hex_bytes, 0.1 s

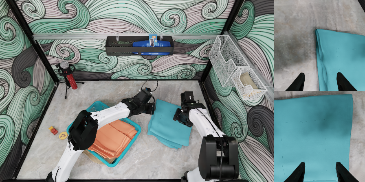R 254 788 456, 6 94 33, 90 9 -43, 56. L 80 797 551, 46 73 51, 88 -28 -39, 56. Camera 890, 0 76 65, 100 0 0

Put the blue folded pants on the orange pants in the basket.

82687F82C8078008096817F083C8447F180E7FA67F
